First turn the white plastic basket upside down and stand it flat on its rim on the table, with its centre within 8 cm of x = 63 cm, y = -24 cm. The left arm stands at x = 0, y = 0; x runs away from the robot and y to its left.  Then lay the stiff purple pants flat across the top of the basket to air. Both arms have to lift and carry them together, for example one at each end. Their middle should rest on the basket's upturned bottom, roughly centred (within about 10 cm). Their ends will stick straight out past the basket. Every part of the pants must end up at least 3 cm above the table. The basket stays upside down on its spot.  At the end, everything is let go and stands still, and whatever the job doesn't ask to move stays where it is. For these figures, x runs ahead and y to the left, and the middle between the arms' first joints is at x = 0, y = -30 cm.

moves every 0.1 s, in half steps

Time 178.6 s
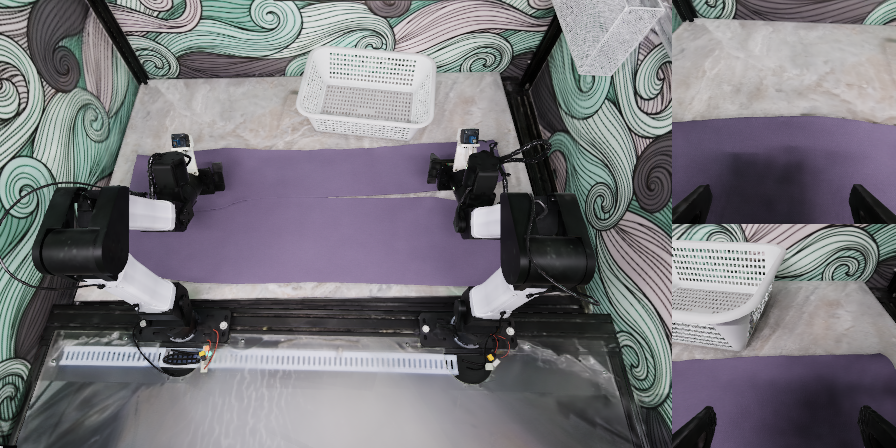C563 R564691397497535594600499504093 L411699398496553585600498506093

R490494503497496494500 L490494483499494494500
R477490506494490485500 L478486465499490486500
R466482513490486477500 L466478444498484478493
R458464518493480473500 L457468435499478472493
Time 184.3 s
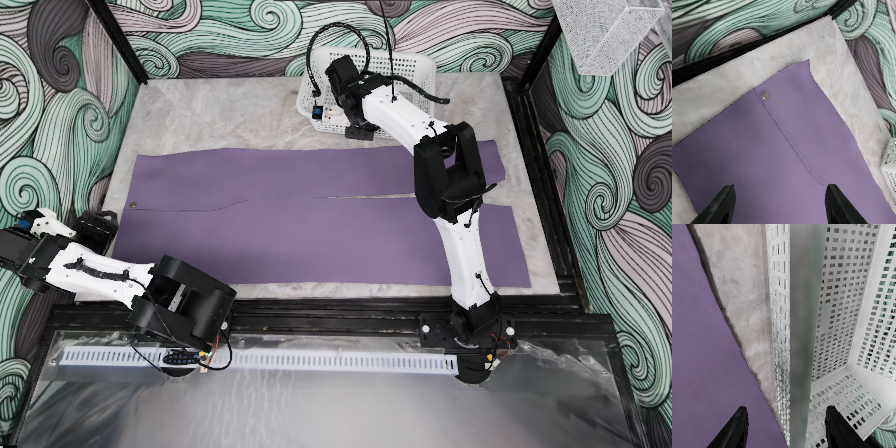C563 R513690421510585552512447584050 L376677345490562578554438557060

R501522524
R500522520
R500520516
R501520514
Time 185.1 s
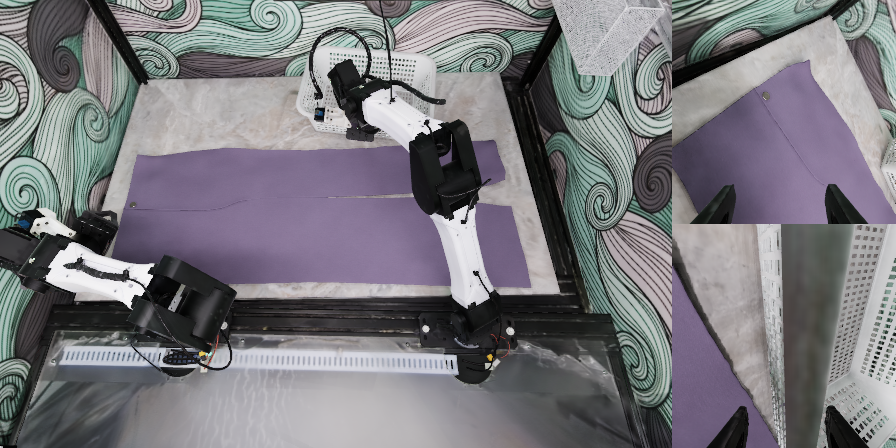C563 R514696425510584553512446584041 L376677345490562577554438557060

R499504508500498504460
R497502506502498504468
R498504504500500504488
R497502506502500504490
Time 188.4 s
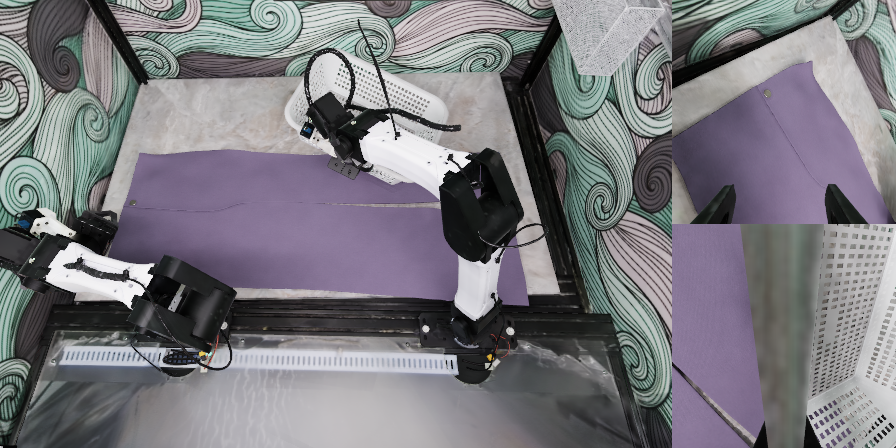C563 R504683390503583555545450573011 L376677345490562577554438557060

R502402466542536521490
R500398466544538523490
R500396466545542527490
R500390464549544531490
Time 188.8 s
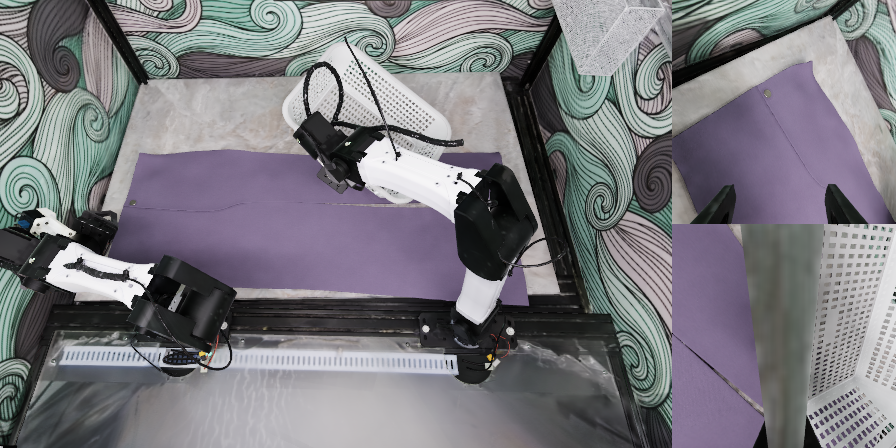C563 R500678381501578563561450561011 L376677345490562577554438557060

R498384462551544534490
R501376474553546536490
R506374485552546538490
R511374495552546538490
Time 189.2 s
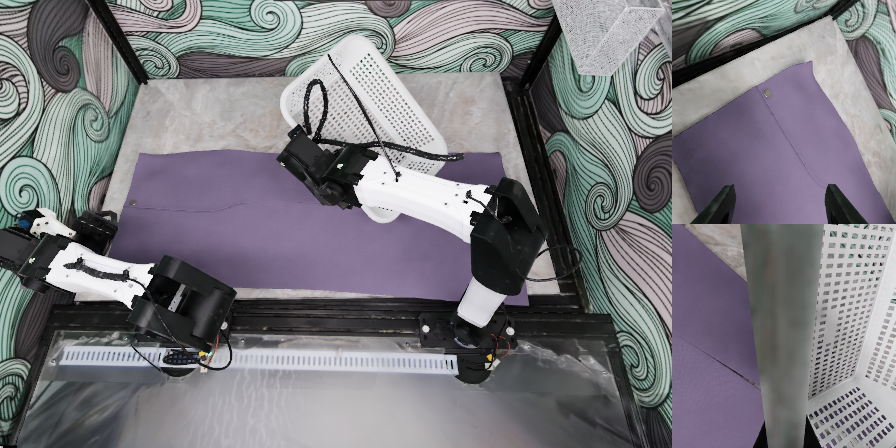C563 R494670373499569572578456544011 L376677345490562577554438557060

R512370499552544538490
R511366507554542540490
R509358511556542542490
R508350517557540546490
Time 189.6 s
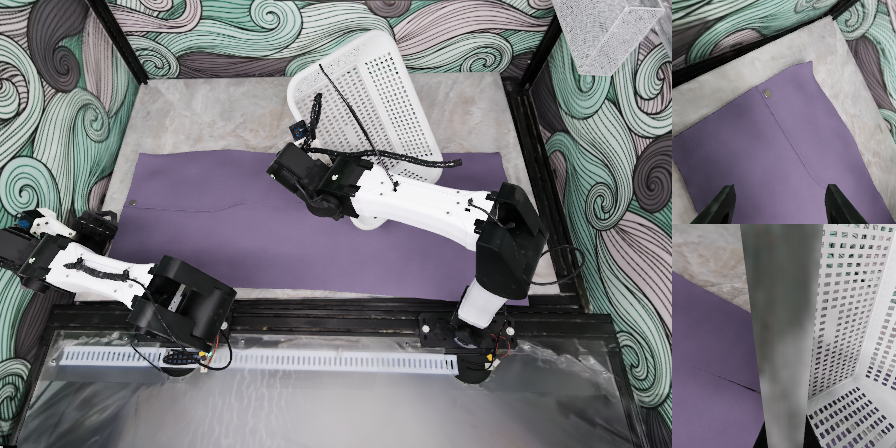C563 R491665372499560580590466526011 L376677345490562577554438557060

R508346521557538548490
R510346523557536550490
R511344525557536550490
R511346527555534552490
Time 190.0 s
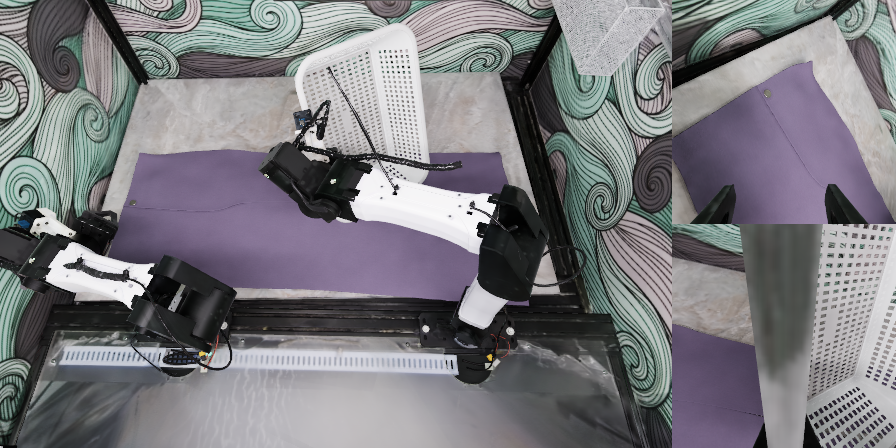C563 R488657374498549587597482513011 L376677345490562577554438557060

R511350527555534552490
R513354530553532554490
R513360530552532556490
R515370534548530555490
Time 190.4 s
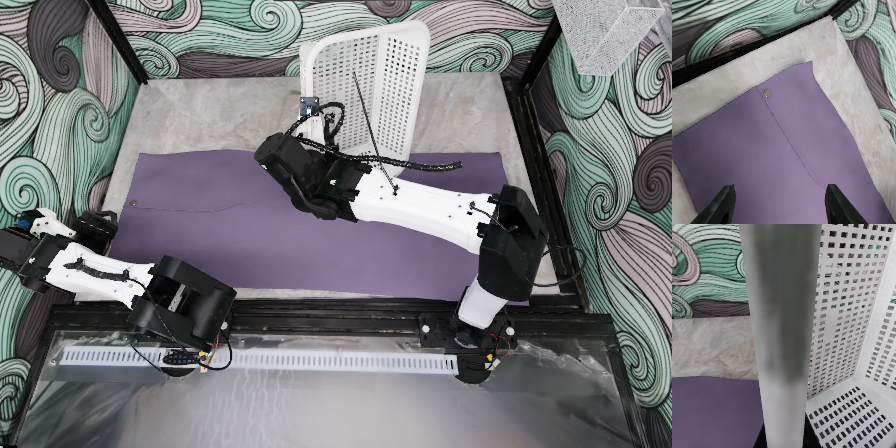C563 R483646379494532595600509503011 L376677345490562577554438557060

R518384534546530555490
R518402538543528553490
R522416543541528553490
R517428548537526552490
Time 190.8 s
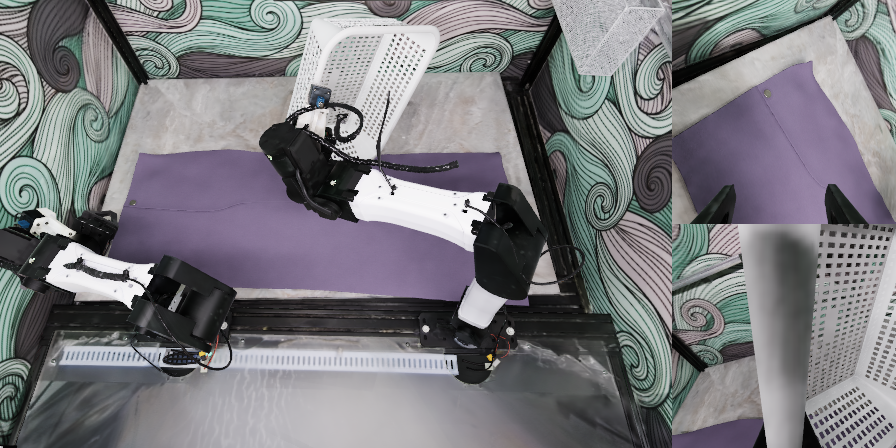C563 R481638384494516599594535500011 L376677345490562577554438557060

R513440550534522554490
R511450551534520556490
R510454553534516556490
R506462557532512558490
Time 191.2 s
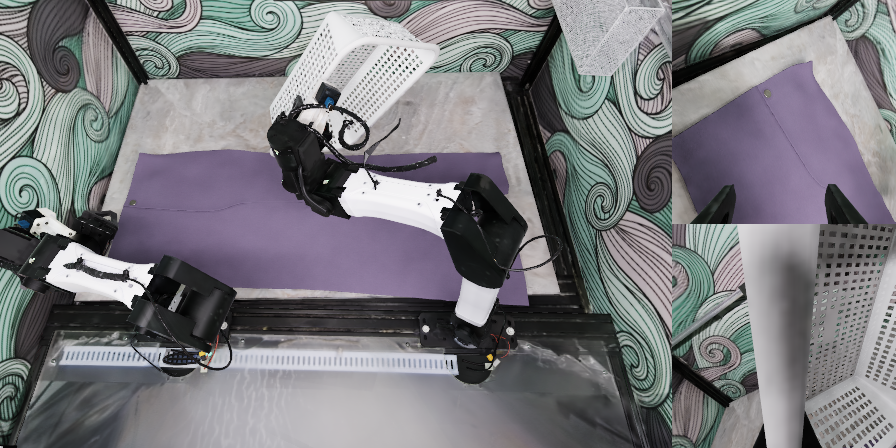C563 R479638393497503600583556501011 L376677345490562577554438557060

R504468559532508560490
R499476562530506561490
R497484564530502561490
R495488568528500559490
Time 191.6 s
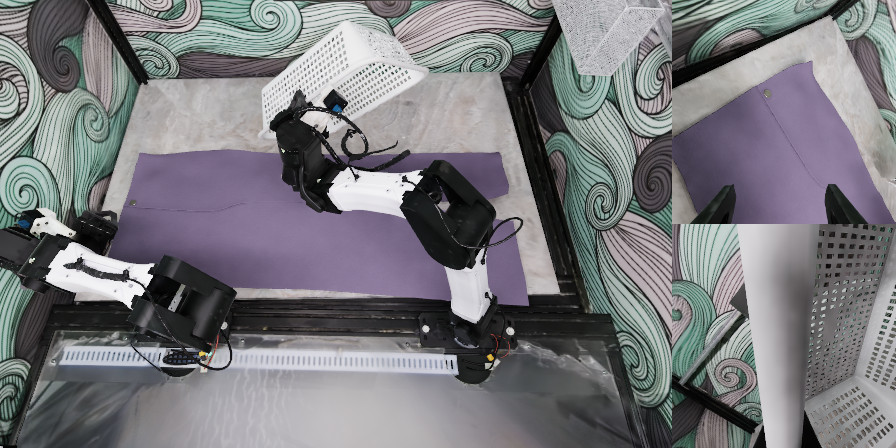C563 R478646404500495600567574504011 L376677345490562577554438557060

R493480568530498561490
R494460554529498553490
R494470554525498549490
R492484555521496545490
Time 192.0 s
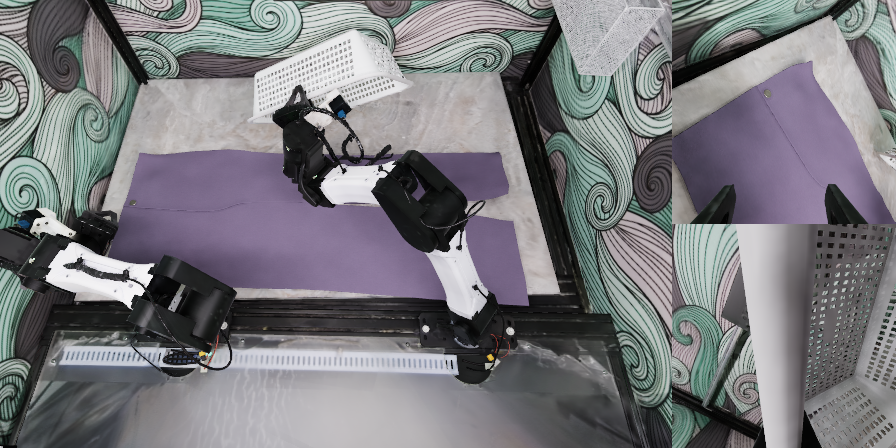C563 R477650413501487599550586511011 L376677345490562577554438557060

R489492561519496544490
R491500565518496542490
R491508569514496538490
R486516571512494535490
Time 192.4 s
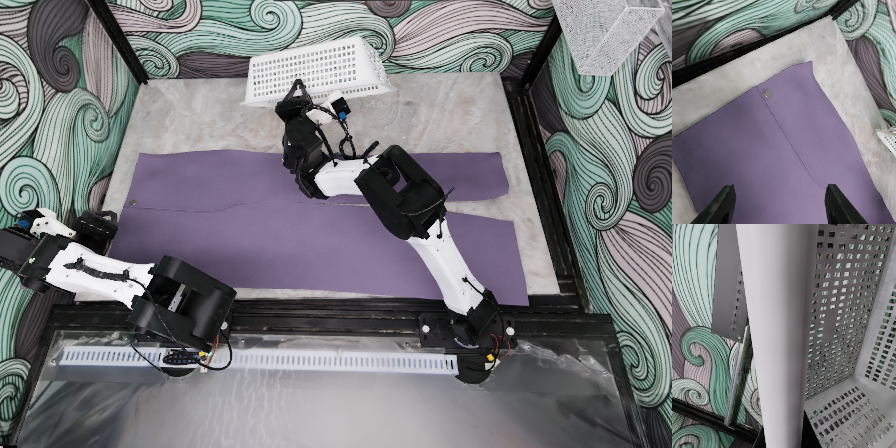C563 R475655423502481598530594518011 L376677345490562577554438557060

R489508551509496525490
R489510547508496521490
R489512545504496517490
R487512547504496515490
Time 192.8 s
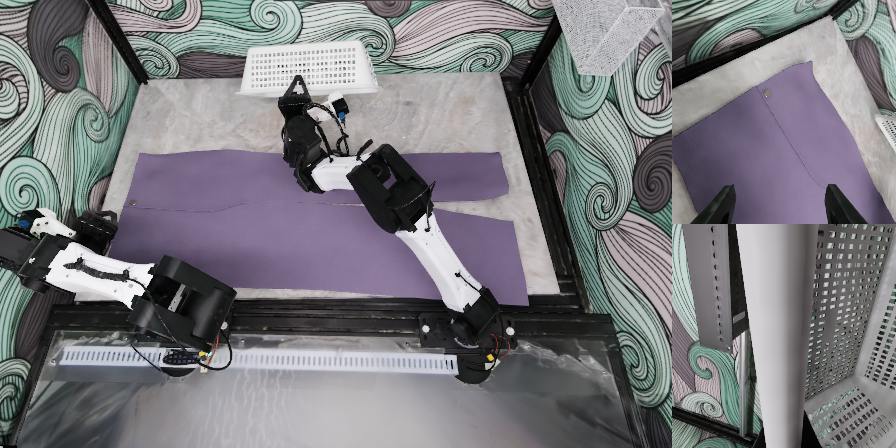C563 R474660432503476597513596523011 L376677345490562577554438557060

R489512545503496510490
R492510539501498506490
R493506531500500502490
R491504527498500500490
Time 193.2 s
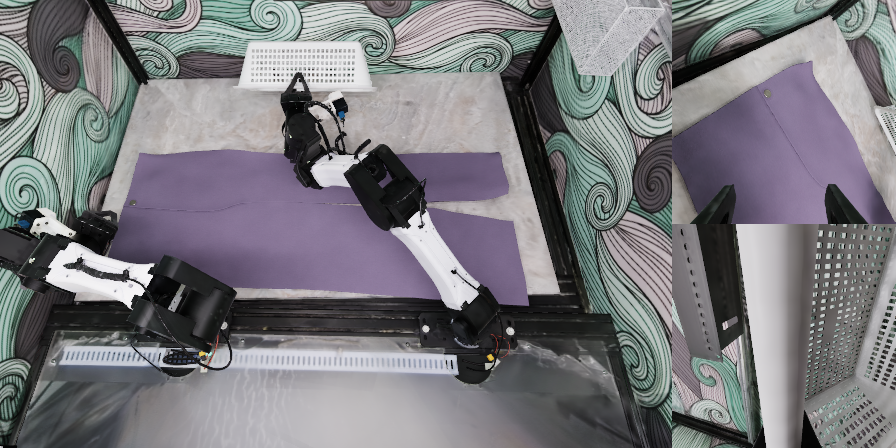C563 R474663437503475597505597525011 L376677345490562577554438557060

R491504523498500498490
R491504523498500498490
R493504525
R493506525498502498490
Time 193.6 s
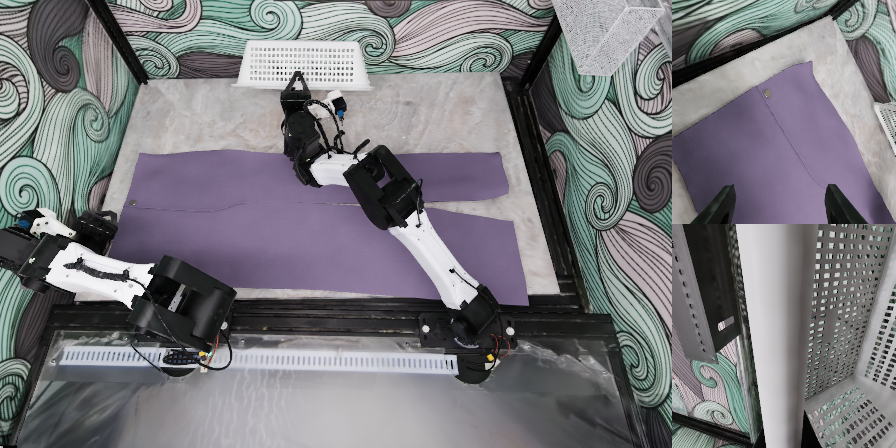C563 R473664439502474597502597526011 L376677345490562577554438557060

R495506524
R498506518
R501504514
R503504512496504498490
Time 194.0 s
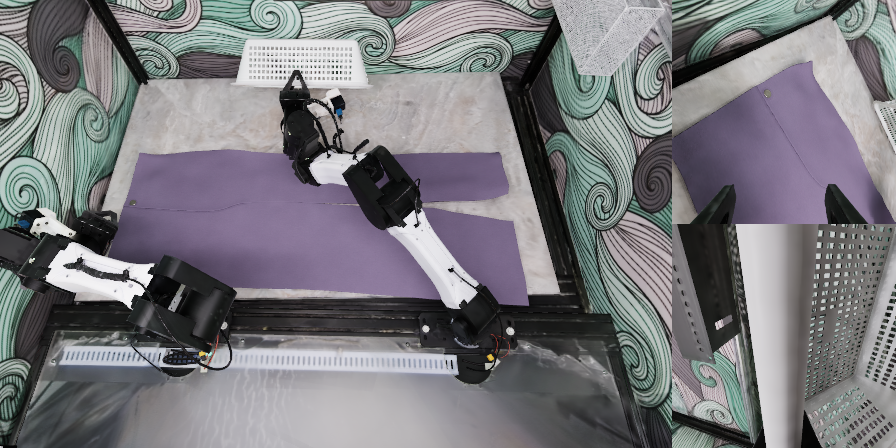C563 R472664440501473596502596527011 L376677345490562577554438557060

R503504510496504498490
R503504510496504498490
R503504510496504498490
R503504506
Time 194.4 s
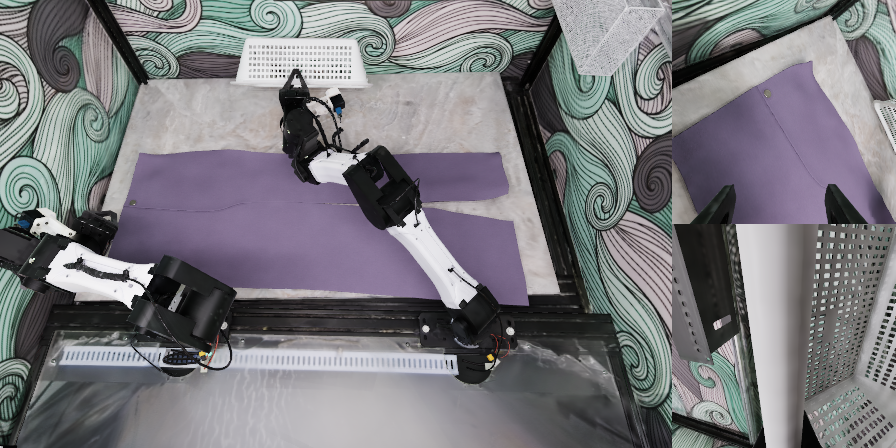C563 R472664441502474597502597526011 L376677345490562577554438557060

R504504504
R506506503
R506504503
R504506500
R504506500
R504504500
R502506500
R502504500
R502504500
R502504500
R502504500
R502504500
R502504500
R502504500
R502504500
R502522496496500498514
R501540492494500497507
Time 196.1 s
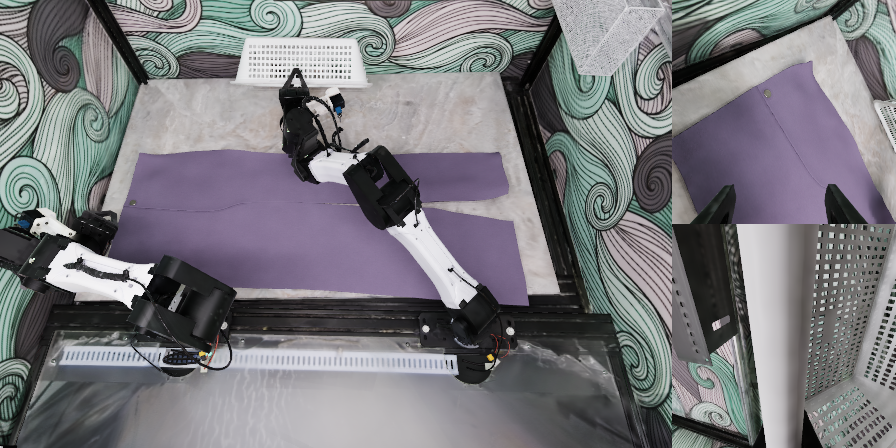C563 R472665442503475597503597525016 L376677345490562577554438557060

R499560486489496491520
R490562479489490489511
R482562478480482480525
R474538477478476476517
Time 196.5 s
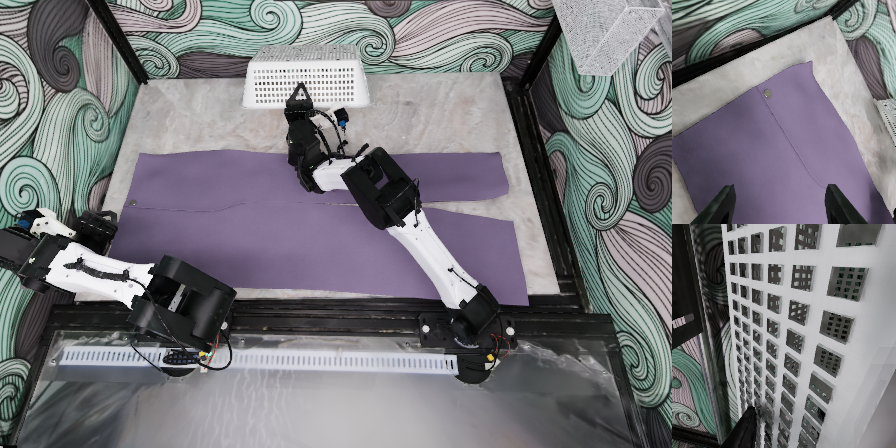C563 R474681440501486599512598513044 L376677345490562577554438557060

R468524479475470469523
R462484480481466470512
R458478481481462468517
R456470483487462468510
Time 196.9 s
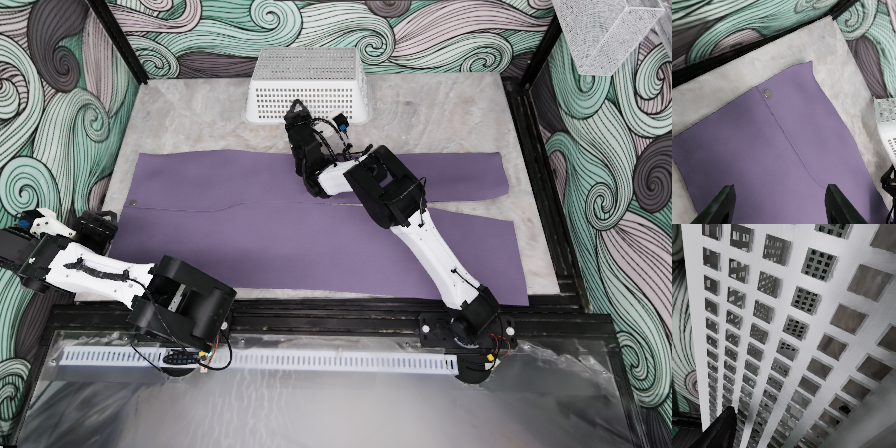C563 R472692437490504599529596499065 L376677345490562577554438557060

R456472481487460468516
R454470481489460469510
R454468479489460469512
R454472477489458467507
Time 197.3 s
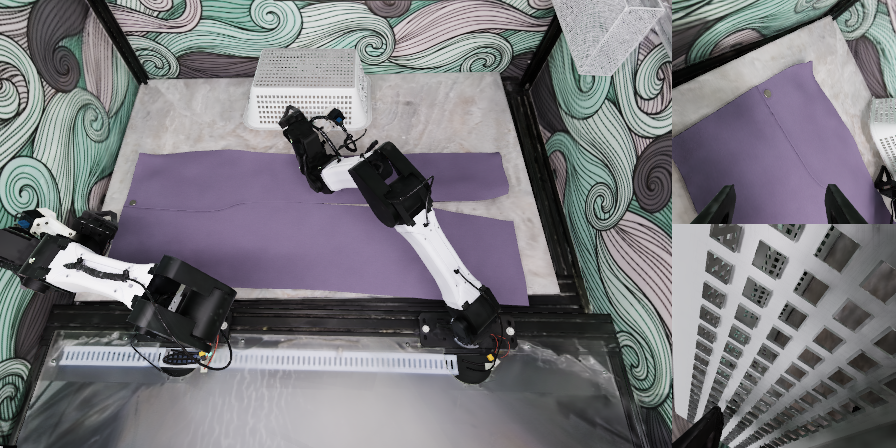C563 R468698435477521595549587493085 L376677345490562577554438557060

R457482473490456465506
R457494471488456463500
R459500469488454463500
R459508468486454460500
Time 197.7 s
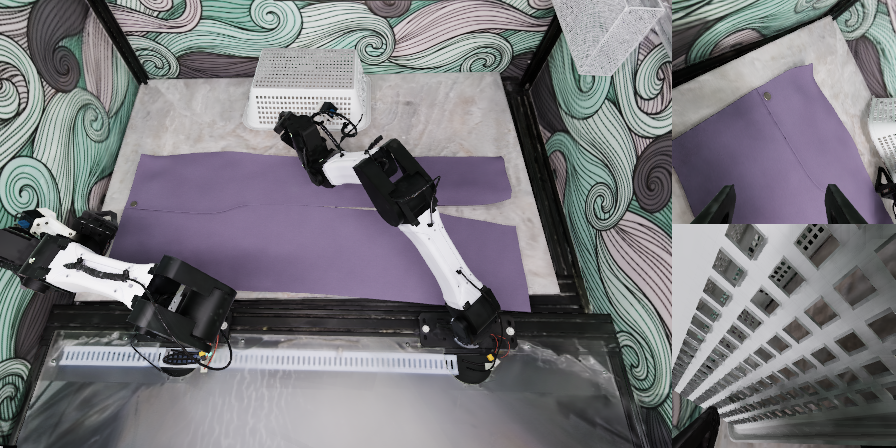C563 R465701433467534588566575496088 L376677345490562577554438557060

R461514466484454460500
R466520464482456460500
R470516457482460464500
R475510453481464470500
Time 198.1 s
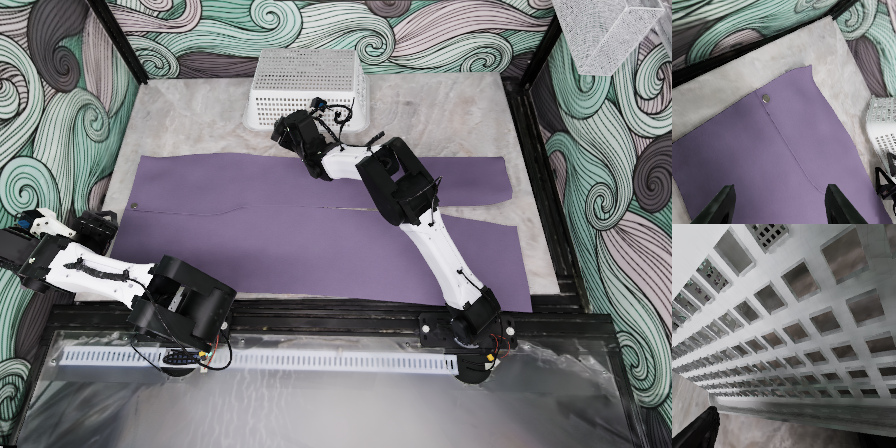C563 R463705430462546580580561503088 L376677345490562577554438557060

R478504457484472480500
R483498456483480486500
R484492458485484492500
R487490456484488496500
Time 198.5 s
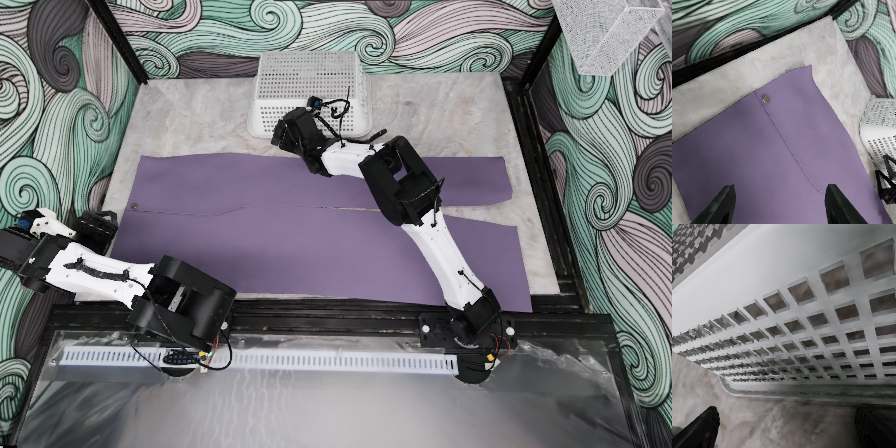C563 R463706427462554575584553505089 L376677345490562577554438557060

R488486459486490499500
R486484462488490501500
R484482460490490501500
R482480460490490503500
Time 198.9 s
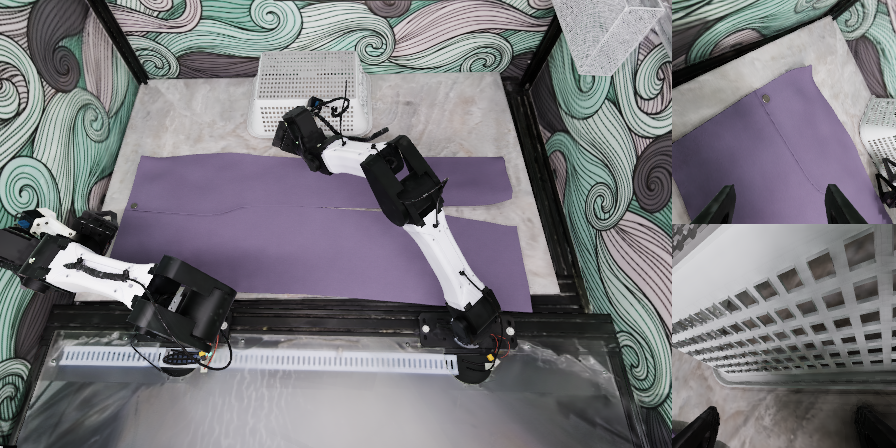C563 R465707425463558573586551503089 L376677345490562577554438557060

R480478462491490505500
R479478468493490505500
R477476471495492508500
R477476473495492508500
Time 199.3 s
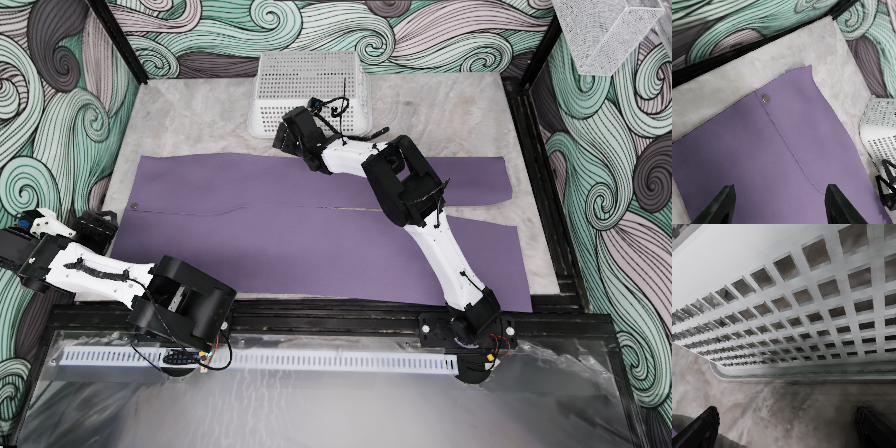C563 R465707424464560571587549503089 L376677345490562577554438557060

R476476475497492510500
R476476475497492510500
R478476480497492508500
R479476488499494508500
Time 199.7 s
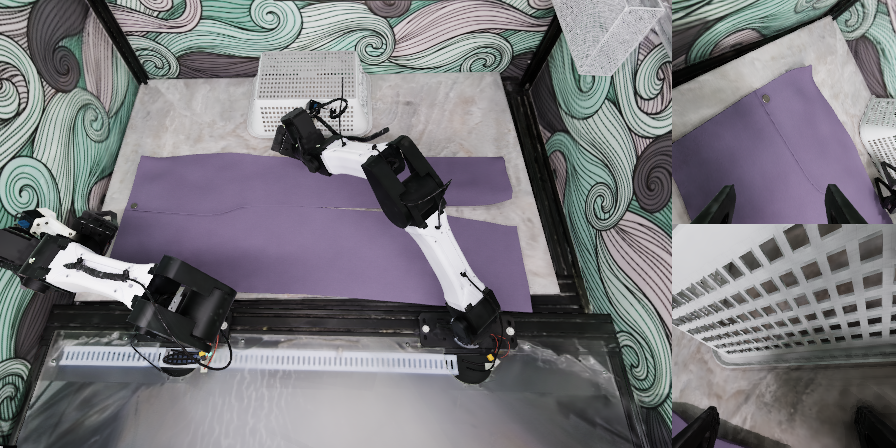C563 R464707421462562569587550503089 L376677345490562577554438557060

R486476499503498508500
R491478505505500507500
R495478510505502507500
R497478510506502505500
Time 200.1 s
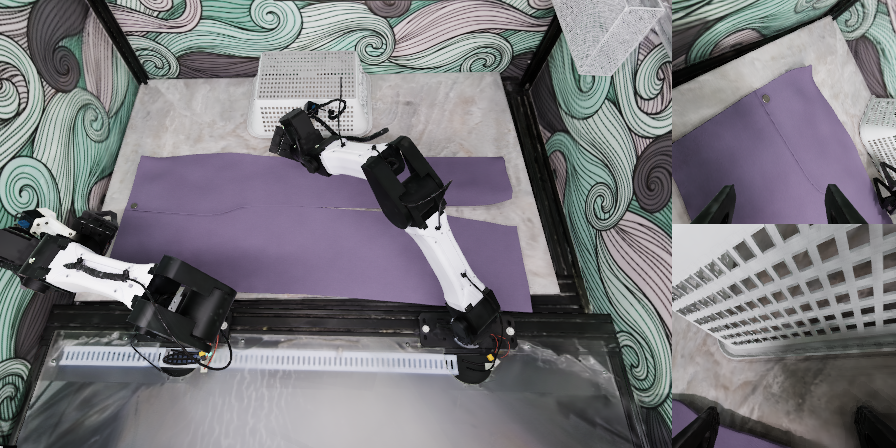C563 R463707420460563567586551504089 L376677345490562577554438557060

R497480510506502505500
R497480510506500503500
R497482510506500503500
R499484510506500503500
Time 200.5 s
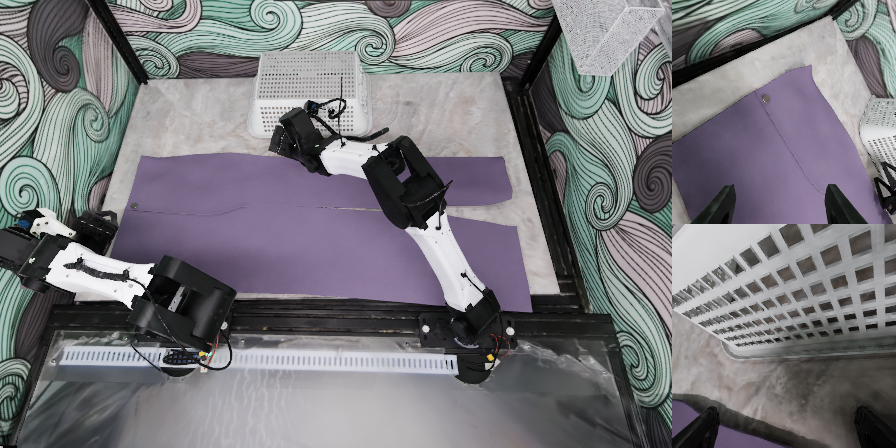C563 R462706420459562567585552504089 L376677345490562577554438557060

R499488508
R499490506
R502496504
R502498504
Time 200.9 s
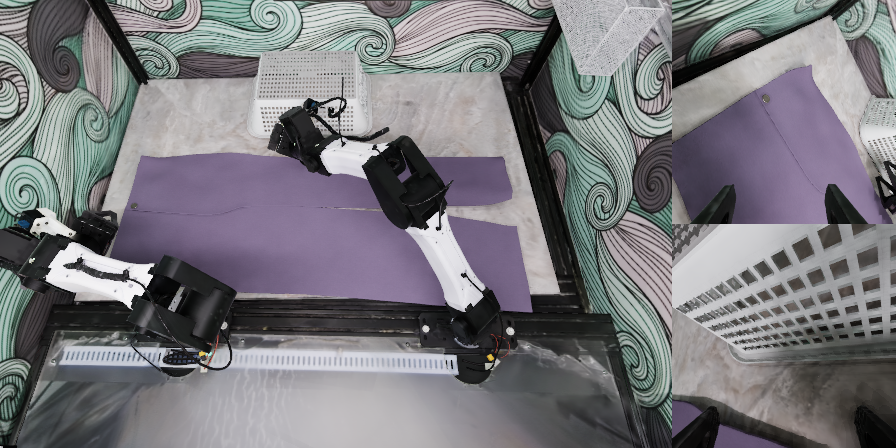C563 R462704420459560568585553505089 L376677345490562577554438557060

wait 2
R499478492
R499454486
R504426464
R508408443
R524428426495500493500
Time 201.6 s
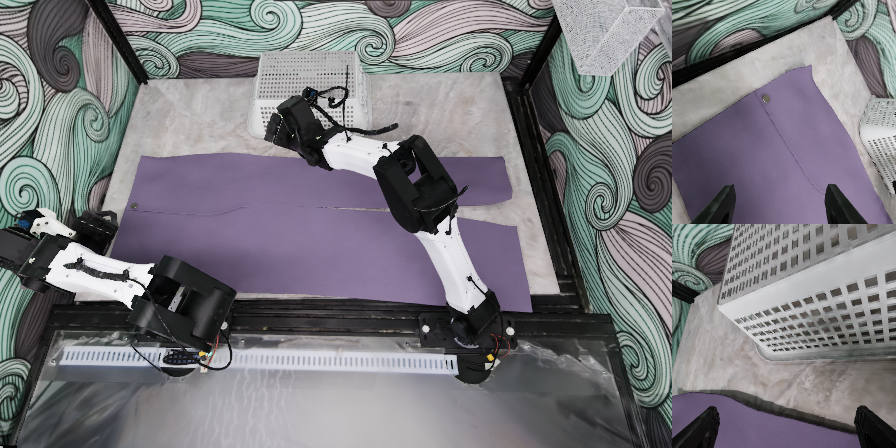C563 R462689417456556570583555508089 L376677345490562577554438557060

R541460418489500491500
R550502431483502488500
R569534439478502484495
R580546446476502483495
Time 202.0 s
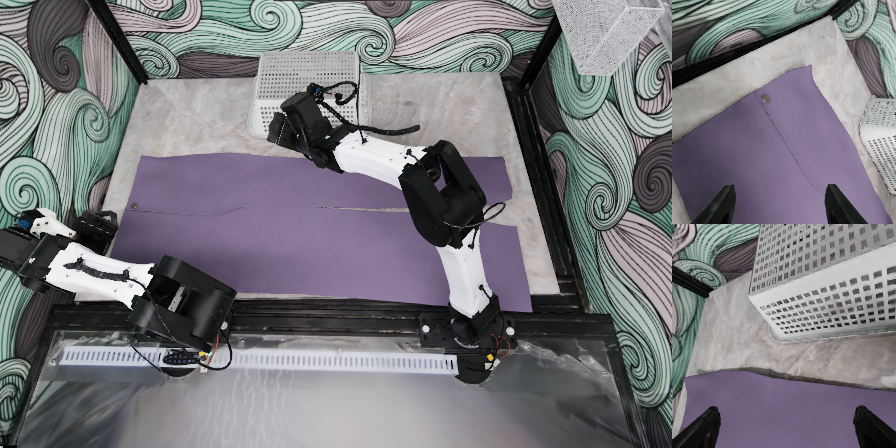C563 R466680408456557569584554509087 L376677345490562577554438557060

R590548445476500483500
R571538459479500488500
R570530463481498490500
R571534459481494490500
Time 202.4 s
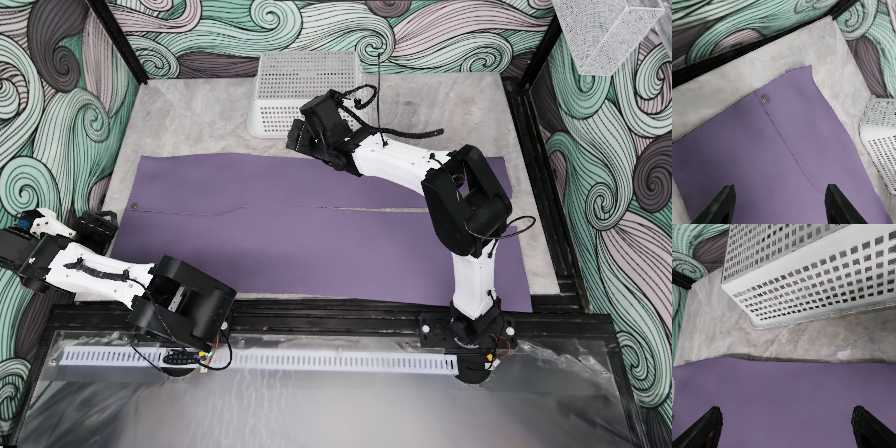C563 R477681402459564565586552504084 L376677345490562577554438557060

R586542449477492486500
R571540457479494488500
R569536457479494488493
R572538451477492488493
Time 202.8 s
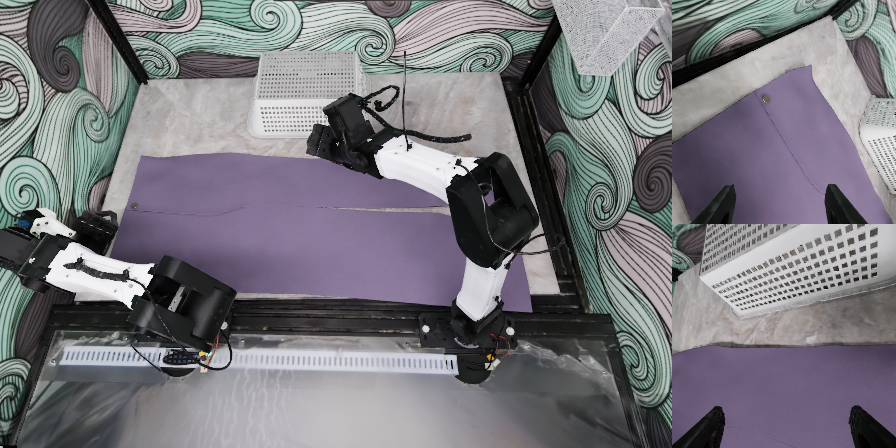C563 R489681396460569560587549502080 L376677345490562577554438557060

R585544443475492485500
R574542451477494488500
R572540449477492488500
R572542447475490487500
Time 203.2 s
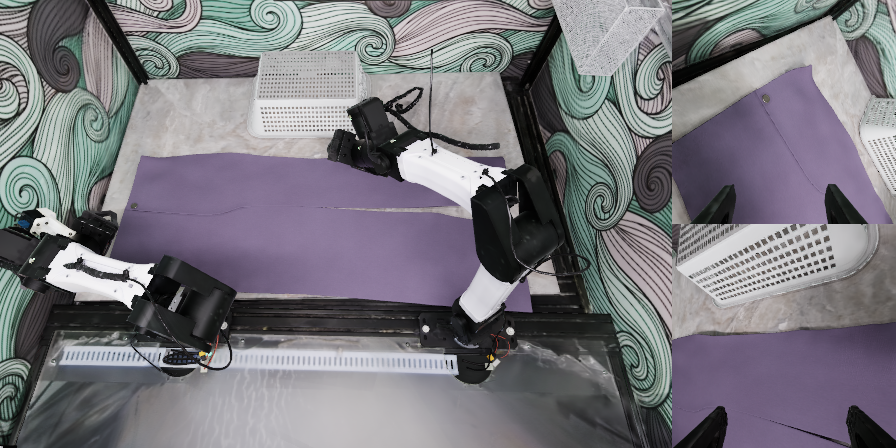C563 R501682391461573556589546501078 L376677345490562577554438557060

R585546441473490485500
R570542447475492487500
R568540445475490487493
R571542441473490487493
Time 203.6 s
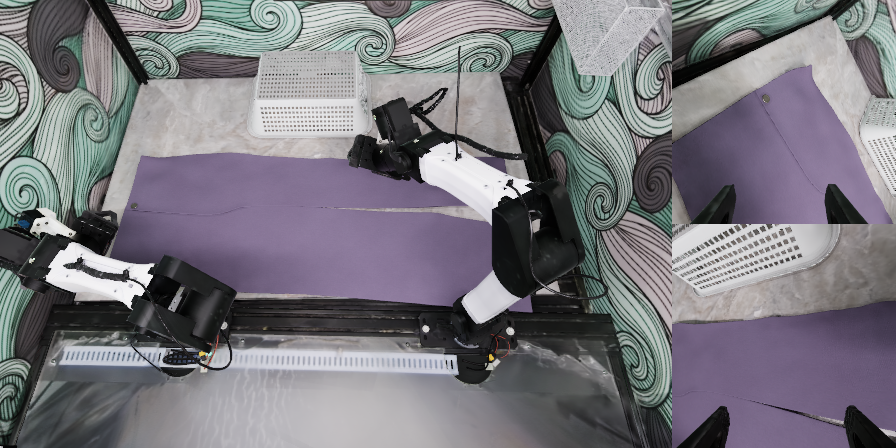C563 R512682387463577552590543500073 L376677345490562577554438557060

R583546434471490487500
R571544441473492489500
R567542439473490489500
R569542437473488489500
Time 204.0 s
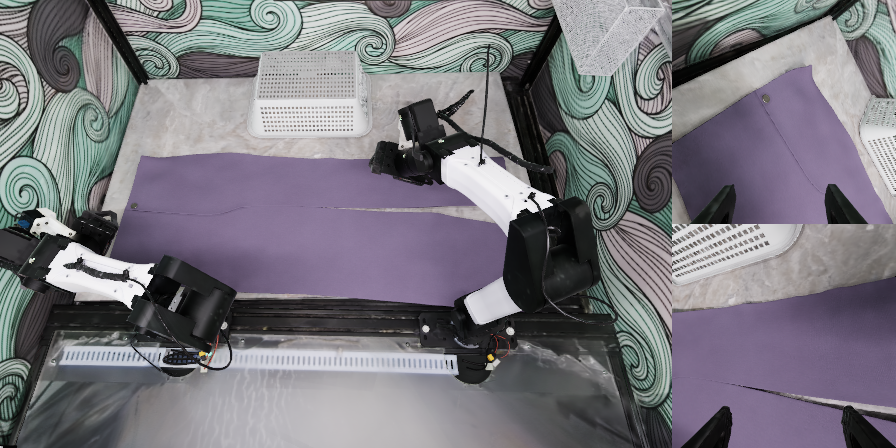C563 R524683382466582547592539498072 L376677345490562577554438557060

R580544430469488489500
R567540437473490491500
R561540434471488491493
R564540430471488491493
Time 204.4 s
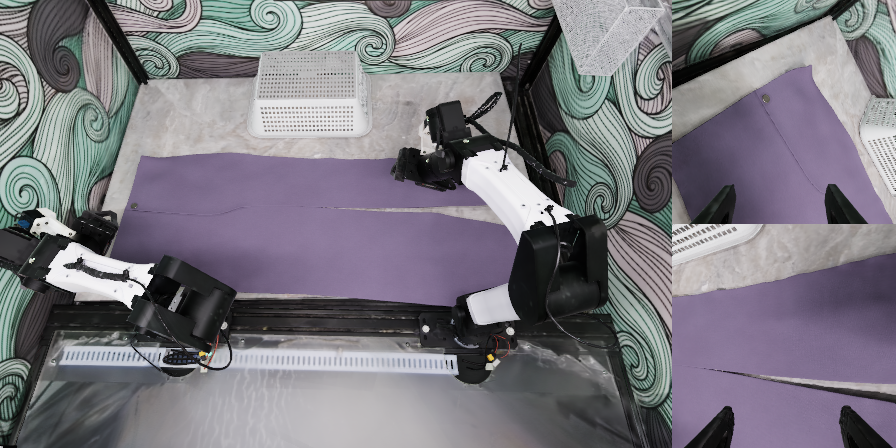C563 R536683377469585542594535498067 L376677345490562577554438557060

R574542425467488490495
R563538434471490493500
R558536432470488495500
R558536428468486497500
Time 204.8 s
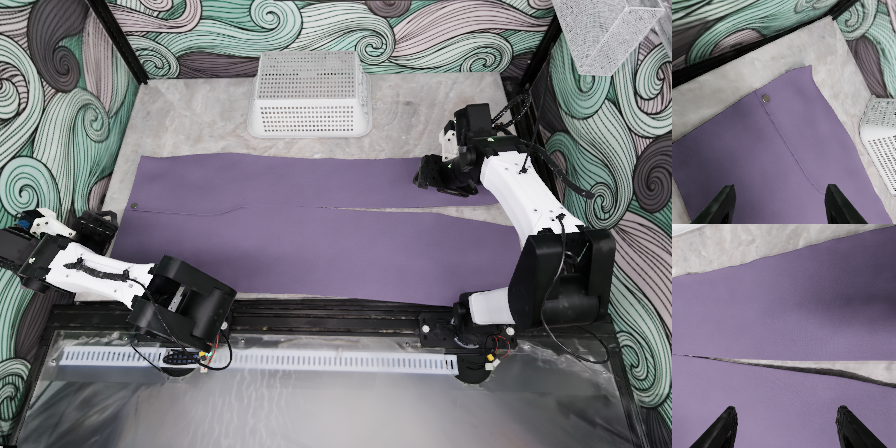C563 R548685372472589536595531497064 L376677345490562577554438557060

R569536423466488496500
R556534431470488497500
R550530431470486499493
R552526429470486499493
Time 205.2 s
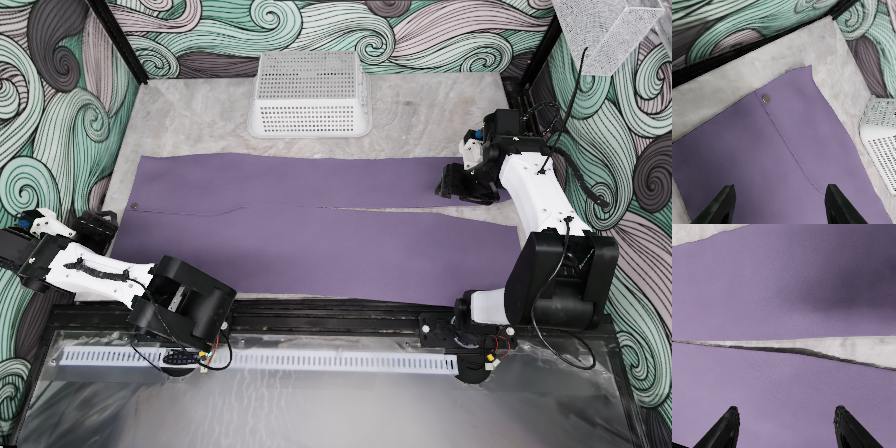C563 R559687365476593529596526496060 L376677345490562577554438557060

R562524426470488499500
R549520437474488501500
R549516439474486501500
R553516439472486499500
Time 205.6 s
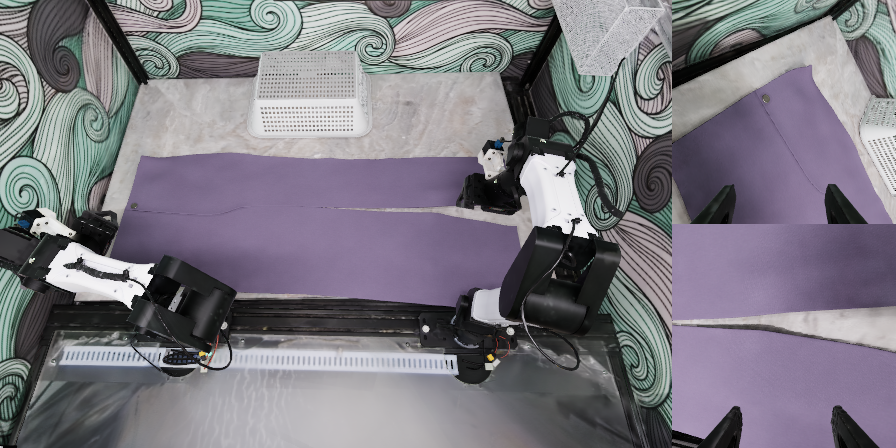C563 R570688359478595523597523496058 L376677345490562577554438557060

R565516439472488499500
R550520443472490501500
R550522443472488503494
R553522439470488503494
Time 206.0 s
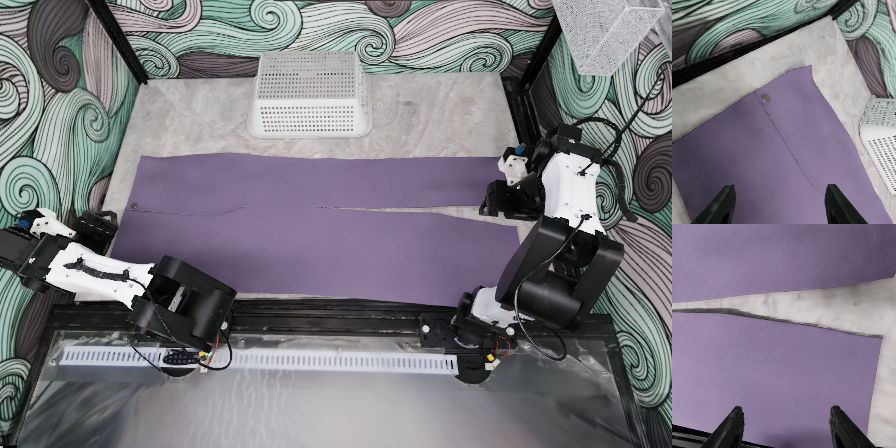C563 R582688354482597517598519496054 L376677345490562577554438557060

R563522438470488503500
R544520446472490503500
R540528448473488505500
R544536446475488507500
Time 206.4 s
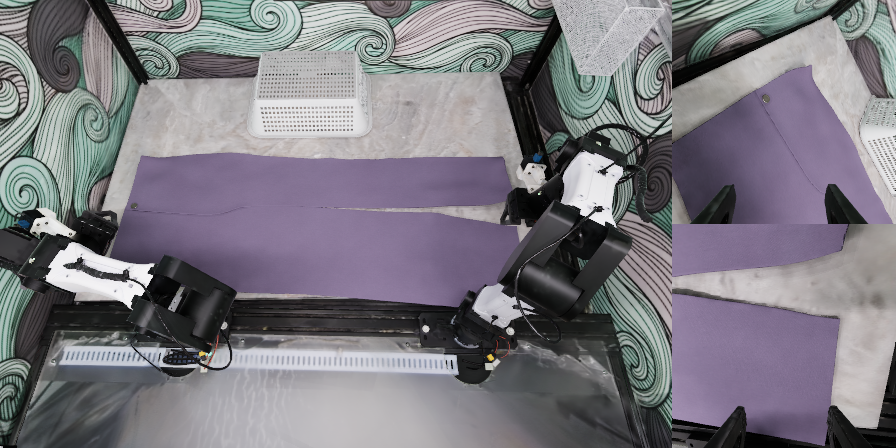C563 R593690349486598511599514497053 L376677345490562577554438557060

R548540447477492510500
R547556453479492510500
R540566462485490510500
R523556472487492511500
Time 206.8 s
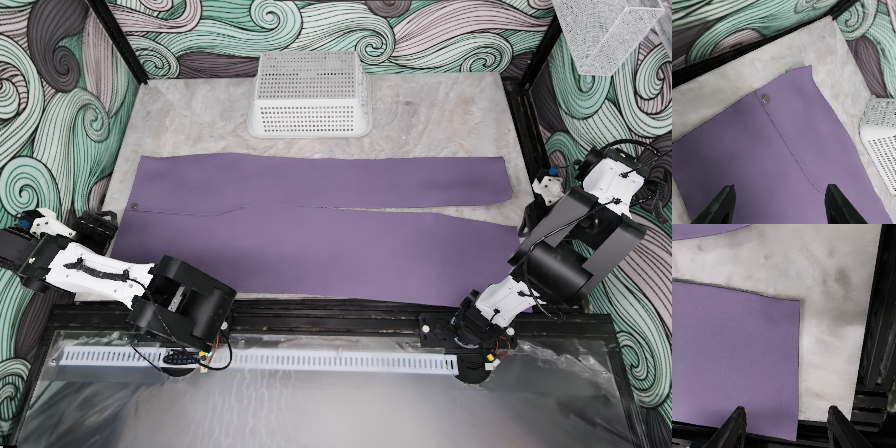C563 R602695344487599507599513497053 L376677345490562577554438557060

R507566475487494513500
R493570475487494513500
R485568474486496515500
R480564476486496517500
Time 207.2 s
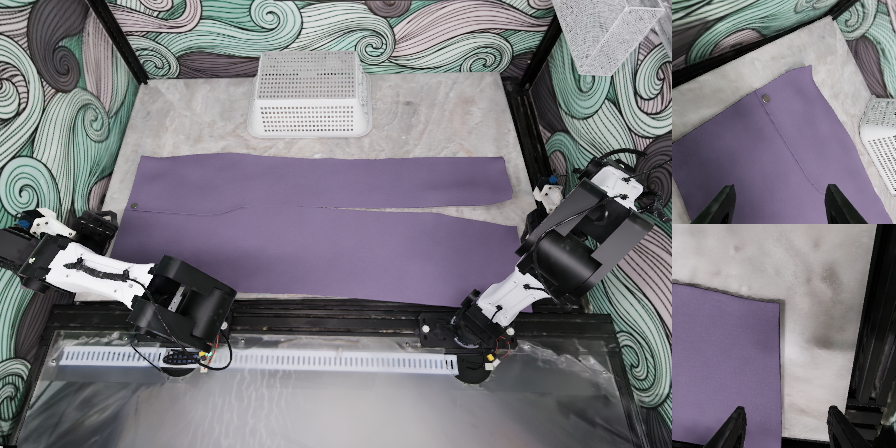C563 R606703344488599506599512500053 L376677345490562577554438557060

R480556478488498515500
R476556477488500515500
R471552473486500517500
R471548473486500517500
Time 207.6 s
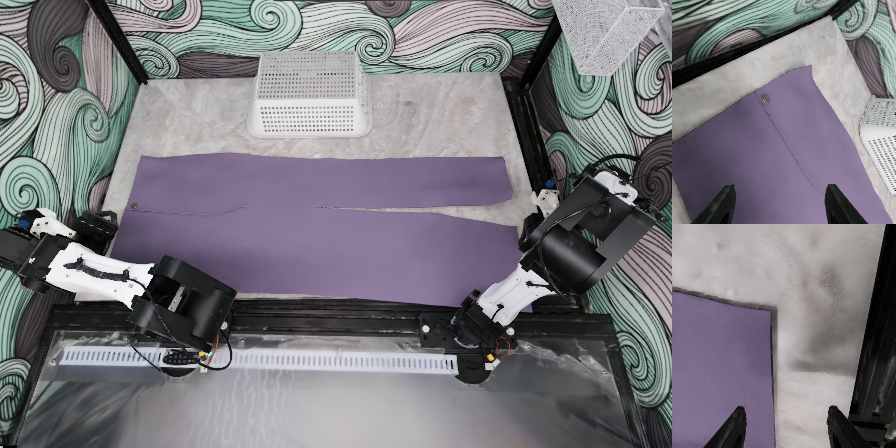C563 R607707344489599507599511500053 L376677345490562577554438557060

R472544475486500517500
R471544473486500517500
R471542473486500519500
R469540471484500518500
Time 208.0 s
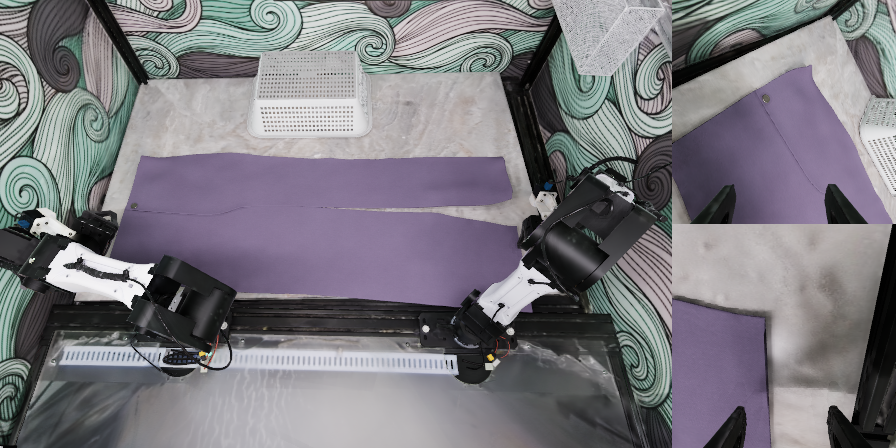C563 R607710345489599507599511501053 L376677345490562577554438557060

R469538471484500518500
R467534470484502518500
R465532468484500518500
R465528468484502518500
